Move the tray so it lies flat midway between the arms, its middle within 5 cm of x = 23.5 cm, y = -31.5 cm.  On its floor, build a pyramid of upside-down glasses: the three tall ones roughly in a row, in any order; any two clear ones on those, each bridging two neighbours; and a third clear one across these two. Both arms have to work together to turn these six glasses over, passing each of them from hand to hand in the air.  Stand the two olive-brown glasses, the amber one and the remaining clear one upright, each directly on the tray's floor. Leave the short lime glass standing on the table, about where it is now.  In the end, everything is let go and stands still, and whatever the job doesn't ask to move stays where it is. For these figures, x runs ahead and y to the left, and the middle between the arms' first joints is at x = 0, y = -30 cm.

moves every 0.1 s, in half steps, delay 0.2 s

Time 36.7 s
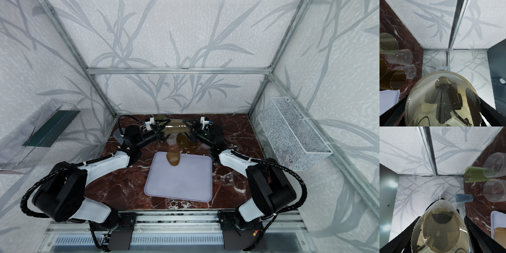C550 R491632363419501558501600500067 L475632363580501560500400502082

R500504500498500499486
R500504500498500499486
hold
R500504500
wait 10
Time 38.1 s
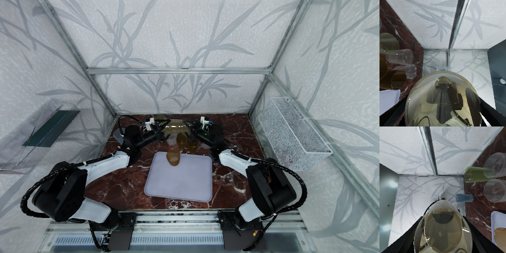C550 R491632363419501558501600500067 L475632363580501560500400502082

hold
L500498500500500500514
L500498500500500500514
L500498500500500500511
R501494498
R501494498
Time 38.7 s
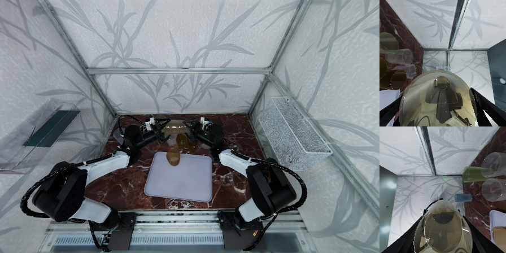C550 R491634363419503558502600498067 L475632363580501559499400502095

R501494498
R501494498
R501494498
R501494498 L478500493
R501494498 L458500485
R501494498 L433512479498500509500
R503496500 L414524474498498519500
L427528477497498520500
R510506493504498495490 L436546478496498532500
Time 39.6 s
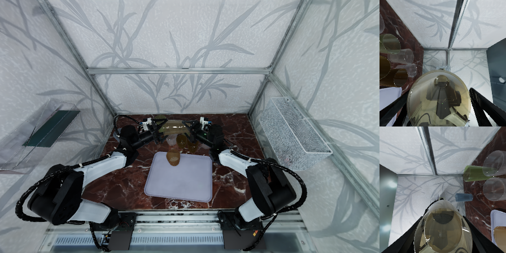C550 R490633363418502558501600499067 L470631362581501559500400501095

R519512485506496489490 L441568482491498544500
R506518466513488477490 L434592484484498553500
R485514448518482466490 L430598486483498558500
R465508435525474461490 L427588487482498559500
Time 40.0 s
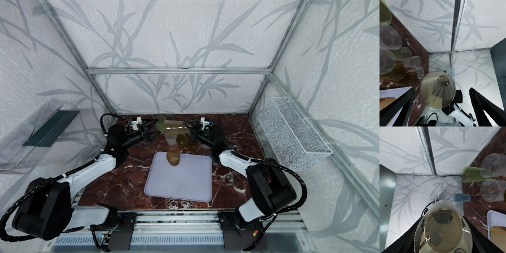C550 R492636362419505558506600500067 L456633361577512563516401499095

R454512429527472458490 L425578485484500561500
R451520429527470455490 L422570483484500561500
R451524432525472454490 L416570481484500561500
R455520437525472454490 L413570478481498561500
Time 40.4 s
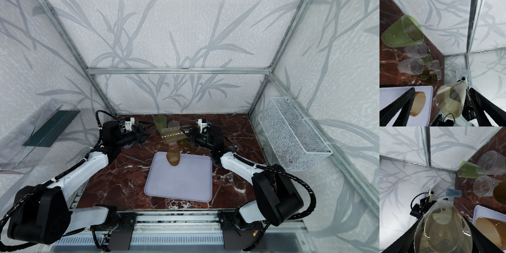C550 R488638354415514551523597512067 L446639363570530564538408502095

R455510440530474455490 L412568477481498561500
R459502445531474456490 L412564477481498561500
R460502447531476456490 L409566478479498560500
R463504446531476456490 L407568479476496560500
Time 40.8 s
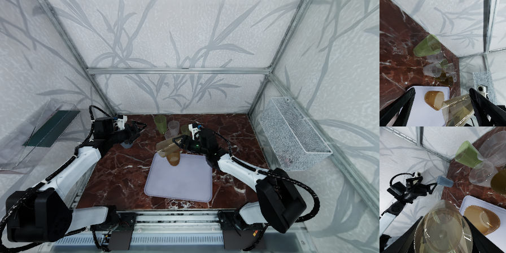C550 R481644344413530540542587526067 L433642364558548566561421504095

R463508446531478456490 L407570479474496560500
R466510446529478456490 L407570479474496560500
R468508447529478456490 L406566478475496559500
R468506450529478456490 L403564478475494559500
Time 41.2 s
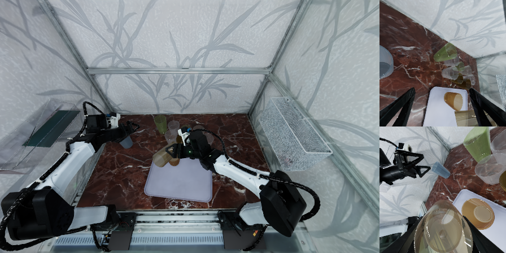C550 R474648334417544533555570545067 L420644365540562567580441507095

R468510450529478456490 L402560480475494559500
R469518451527480455490 L402558483475494559500
R469528451525480454490 L401558484476494557500
R471536452525482451490 L412568493476494557500
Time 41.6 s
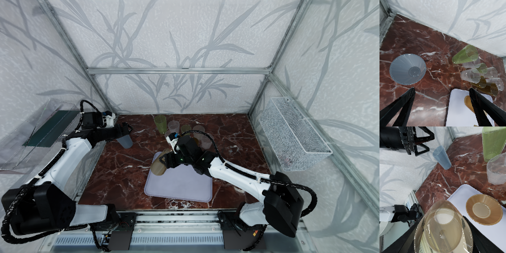C550 R467650323424558530561547564067 L404647366516573566594468512095

R474538455525482451490 L423578501477494556500
R476536459524484453490 L448566498479496540500
R482534468522486459490 L465548493485496526500
R487530477518490466490 L483534487489498514500
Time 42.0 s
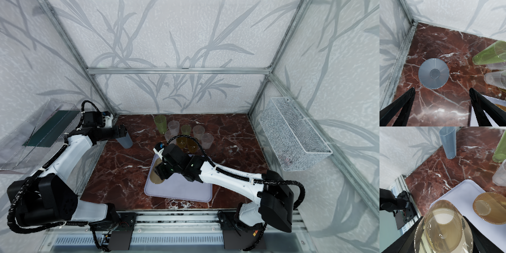C550 R461655315434569528560527575067 L394652368499578563598489515095

R496530489514494473490 L491532483488500509500
R500526497512496479490 L495534481486500505500
R497522500508498483490 L497536478485500503500
R496518499507498488490 L499536479486498502500
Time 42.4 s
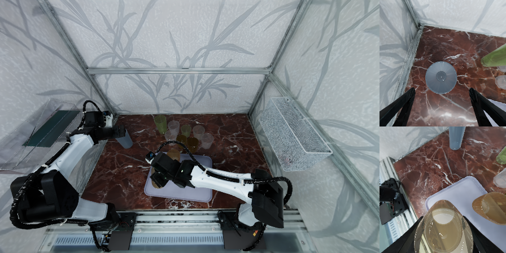C550 R459660310443577530557510582067 L391653369492577563599497516095

R494514498505498491490 L500534480486500502500
R492512497503498492490 L502528484490500500500
R492514497503498492490 L503516490493500499500
R492516497503498492490 L502508494
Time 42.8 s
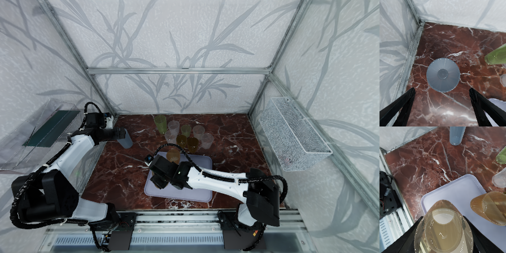C550 R459664310448579532555502583067 L391657367491580560599499516095

R492510497502498494490
R493504499
R494502501
R493500499 L500496503
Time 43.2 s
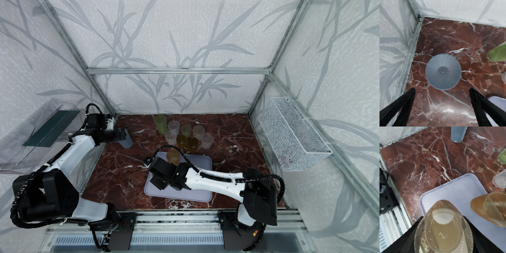C550 R459666310449580532554500584067 L391658366491581558599499516095

R493500499
R493500499 L500496503
R496498499 L500496503
R496496499 L500496503
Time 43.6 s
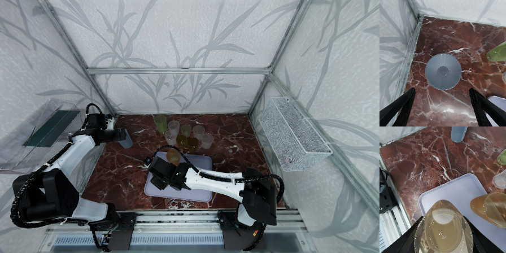C550 R459666310450580533553499585067 L391658366491581558599499516095

R498498499 L500496503
L500496503
R503502500 L500496503
R503502500 L500496503
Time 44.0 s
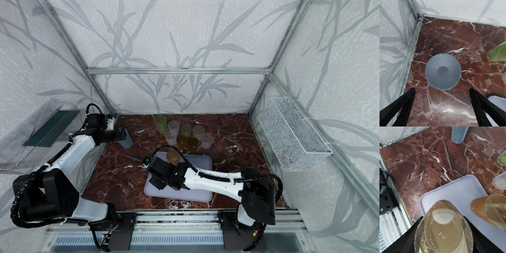C550 R458666310450580533553499585067 L391658366491581558599499516095

L499496502
L499496502
L499496502
R499508502 L497510520
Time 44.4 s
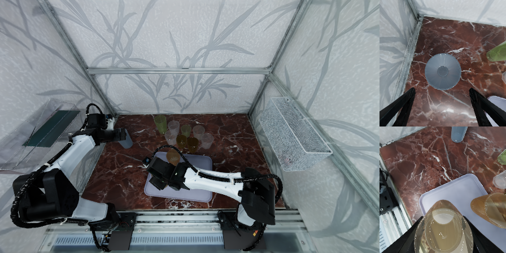C550 R458666310450580533554499584067 L391658366491581558599499516095

R496514502 L497524540
R496524502 L495538549
R496528502 L495536549
R496528502 L493524542509500502500
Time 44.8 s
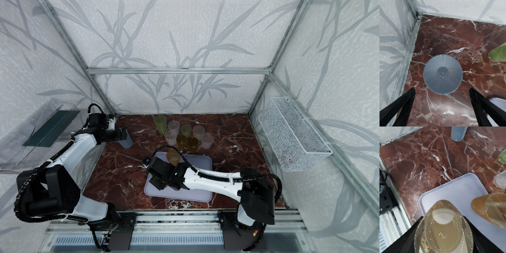C550 R458667310451581532554499584067 L391661368491582556599499516095

R497530500 L494514541512500501500
R500532500 L495510536512500501500
R501530498 L495508529509500502500
R503526500 L496508525507500501500
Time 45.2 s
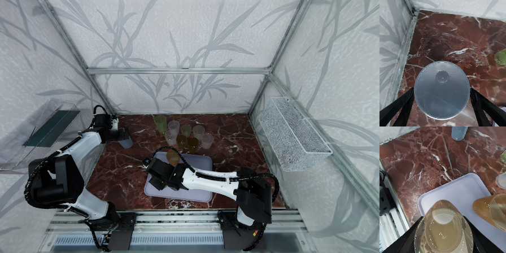C550 R457670310450581533554499584067 L390668374492583556599499516095

R503522500 L497504520506500502500
R507522498 L497506518507500501500
R511522496 L496506515507500501500
R514524495 L497510510506500502500
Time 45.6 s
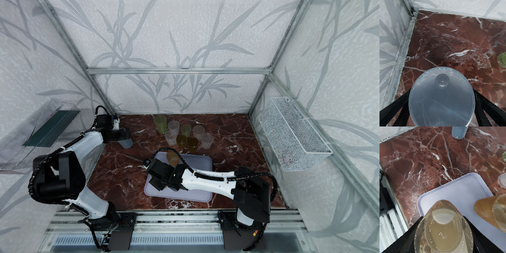C550 R457671310450580533554499584067 L390671376492582556599499516095

R511518496 L498510506
R507512498 L498512503
R506508499 L498514499
R507508498 L498514499
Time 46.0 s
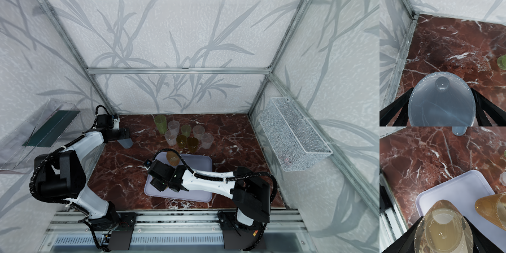C550 R458673310451581532554499584067 L390670377491581558599499516095

R507508498 L500514497
R507508498 L500514497
R507508498 L498512496
R510508497 L500508497
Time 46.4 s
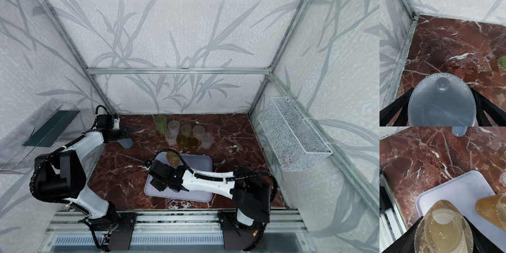C550 R457673310450580533554499584067 L390671377491581559599499516095

R510506497
R510506497
R508508496
R508508496
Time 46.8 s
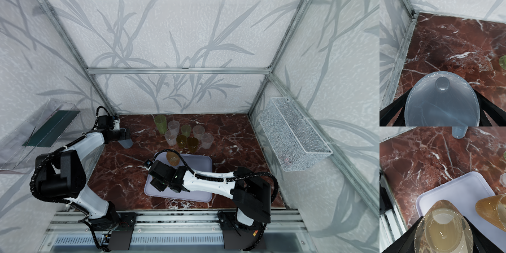C550 R457673310449579533554500584067 L390672377491581558599499516095

R508508496
R508508496
R508506496498500496529 L500500500500500500474
R507506498498500496529 L500500500500500500474
R506504499500500497520 L500500500500500500487
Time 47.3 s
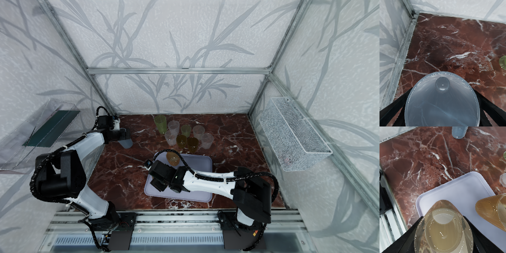C550 R458673310449579533554500584070 L390672377491581558599500516089

R493492502 L500500500500500500489
R489488504 L500500500500500500489
R489488504 L500500500500500500489
R489488504
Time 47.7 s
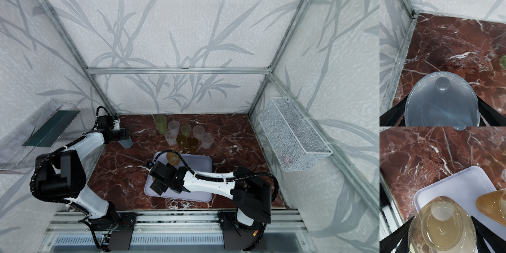C550 R460675309452582532554499584094 L390672377491581558599500516081

R489488504
R489490504
R489490504
R490490503
R493492502
R494494501
R496494502
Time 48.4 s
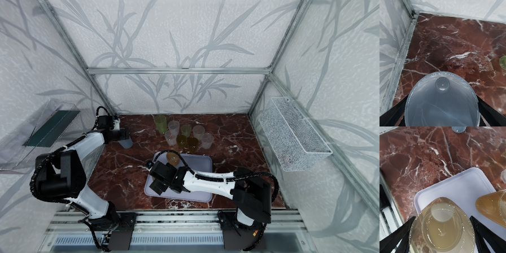C550 R459675310451581533554499584094 L390672377491581558599500516081

R497494500
R497496500
hold
hold
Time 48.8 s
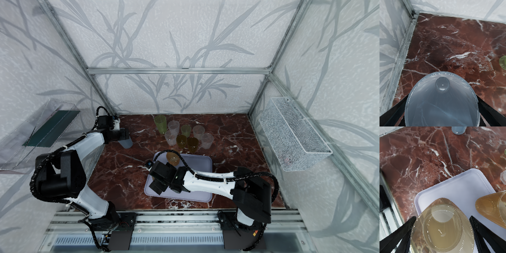C550 R459674310450580533554499584094 L390672377491581558599500516081

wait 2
R513478490 L501482498500500497490
R526458482 L501466498
R544436479498502503500 L514452495500502487490
R557426481495504504500 L528440494503502477490
R565440482492506501500 L538430497506502472490
R565462495483512509500 L559420492511504463490
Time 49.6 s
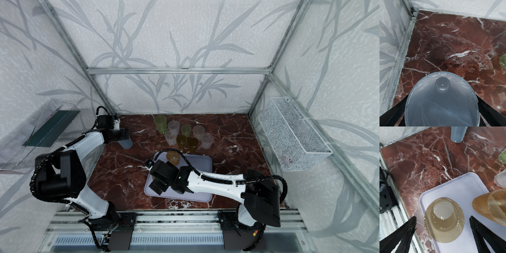C550 R461663308446576534554500584094 L391671376493583556599497516081

R567478509474516518500 L573410491513504457490
R566490526468520526500 L587406489515504451490
R561496529466520532500 L597408489516506449490
R546496533465518536500 L600414489515506448490
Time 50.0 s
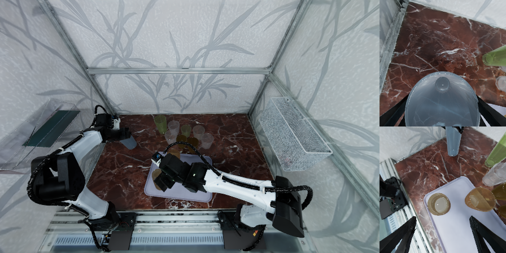C550 R469653310441572536559509580094 L397668374505583555597483516081

R536494535465516542500 L601420484513506447490
R528490539467514546500 L600430479510506445490
R527490541469514547500 L602436475508506443490
R525486540471512548500 L601434480510506445490
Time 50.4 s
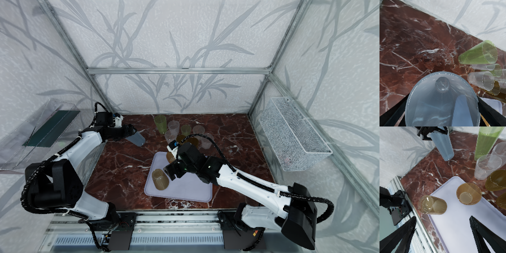C550 R478650319434566535566530569094 L410660373524577559591461514081

R525482540471512551500 L601426484514506445490
R526478538471512551500 L600420489517506445490
R527476536472512552500 L600416489518506443490
R527474536472512552500 L599414490520506442490
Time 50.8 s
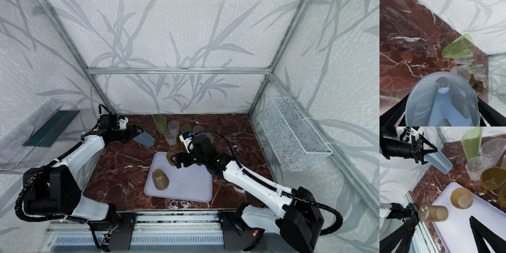C550 R484648328425555537565553555094 L424658369541571558580441515081

R530474536472512552500 L599410490518508441490
R533472536472512552500 L597406492520508442490
R536474535472512552500 L596402493520508442490
R537478534474512550500 L597400492520506442490
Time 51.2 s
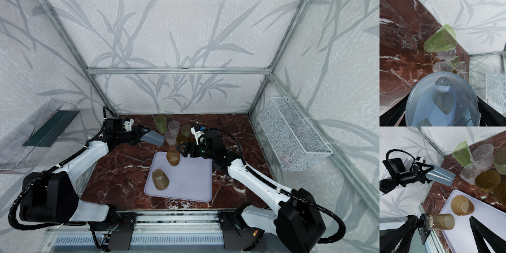C550 R491643337418540541556573539094 L438654366556558559564424514081

R539482535472512549500 L595398492521506440490
R540484536472512549500 L593394491522506442490
R542486537471512551500 L589388493524506440490
R527494521477506536500 L562396498523506454490
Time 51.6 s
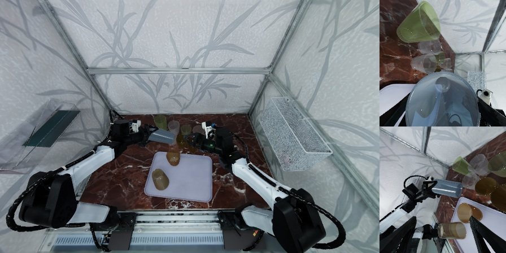C550 R498637345416524548540588525094 L452650364568543559544411513081

R524494518480504533500 L556400500523504457490
R522494517481504531500 L550412501521504460490
R526500522481506531500 L551426496519504462490
R519512515483504522500 L540440498515504471490
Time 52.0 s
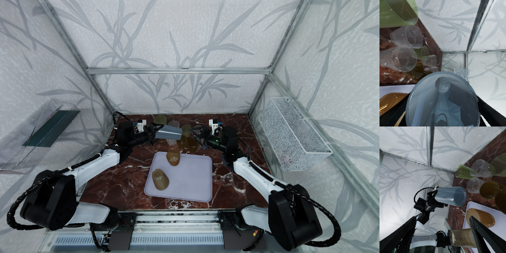C550 R504632351416511553521597514094 L463641363576523560523403508081

R508514509484502518500 L530442500515502474490
R501516508486502515500 L523440503516500477490
R500518510486504515500 L524442501516502477490
R499520512487504513500 L524448498514502478490
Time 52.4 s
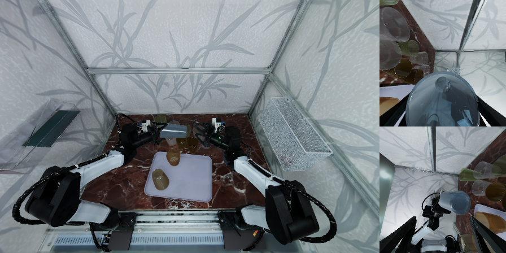C550 R506630354417505555511599507094 L469639363579515560513401507081

R501520511489504511500 L521450499515502481490
R501520511490506510500 L520450497515502481490
R500520510490506510500 L518450496515500481490
R500520510490504510500 L517452498513500483490
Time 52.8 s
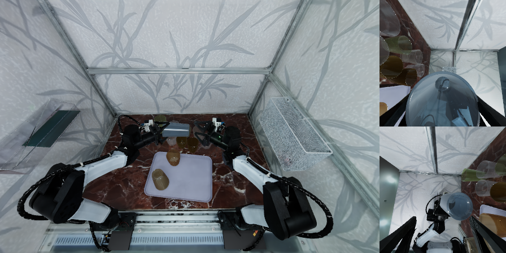C550 R506629356418502557505600503094 L473637363580509559506400507081

R499524507492504507500 L511456499514500485490
R501526506493502502500 L506456499514500488490
R500524503 L502458501515500491490
R500526500 L501460498513502493490
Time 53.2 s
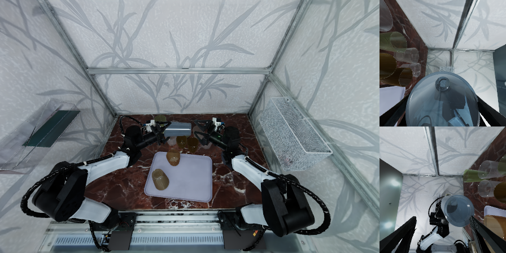C550 R506629357419500558501600501094 L475636362580506559503400507081

R500526500 L501462498513502493490
R500526500 L501462498513502493490
R500526500 L501466498512502494490
R501520498 L501472498509502495490
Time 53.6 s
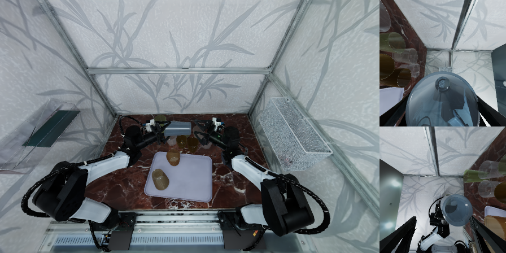C550 R506629358419500559501600501094 L475635363580504560501400505081

R501510498 L501480498505500496490
L501484498
L501490498
L501490498
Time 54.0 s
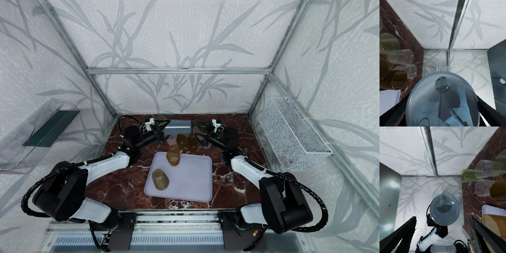C550 R506632357419502559501600499094 L475633363580500560499400502081

L500490500
L500490500
L500490500
L500490500
L500492500
L501494498
L501496498
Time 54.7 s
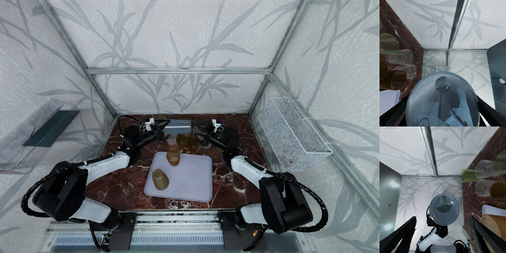C550 R506632357419502559501600499094 L475632363580500560499400501081

hold
hold
hold
hold
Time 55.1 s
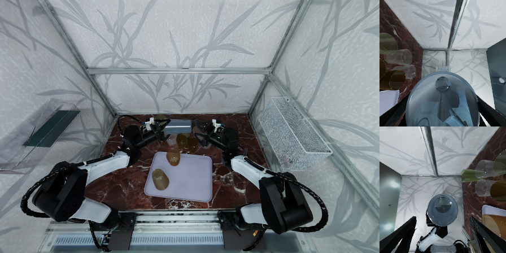C550 R506632357419502559501600499094 L475631363580499559499400501081

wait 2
R484498508
R468498518
R454496523
R451486528
R459474527506504502500
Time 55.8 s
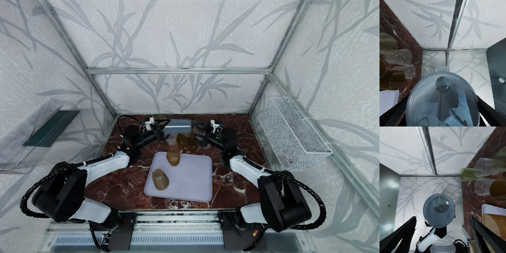C550 R502635358418504557502600496094 L475631363580499559499400501081

R468472526508506503500
R476474524506506502500
R480476523506506502500
R481474521506506502500
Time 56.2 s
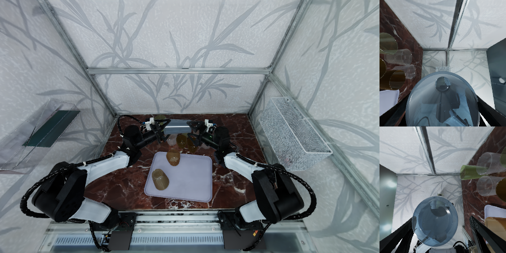C550 R496635359418504557502600497094 L475631363580500559499400501081

R484476518506504502500
R484480518505504504500
R483484515505504504500
R483482515505504504500
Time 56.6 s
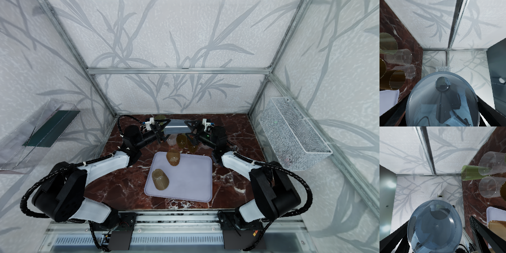C550 R493634361418504558502600497094 L475631363580500559499400501081

R487478513506502502500
R491476511506502502500
R494478511506502502500
R494478511506502502500
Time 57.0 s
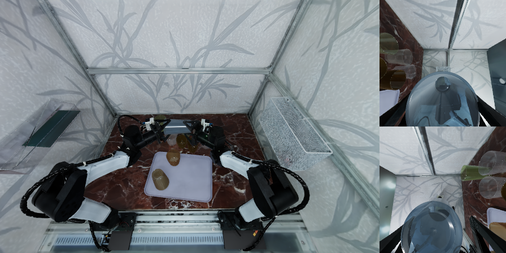C550 R492635361419504558502600497094 L475632363580500560499400502081

R494478511506502502500
R495480509
R498488506
R500496503
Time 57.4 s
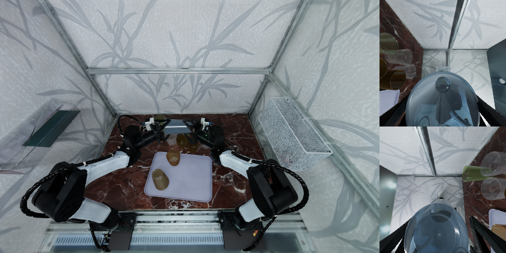C550 R491633362419502559501600499094 L475632363580500560499400502081

hold
hold
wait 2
R500500500500500500460
R500498500500500500460
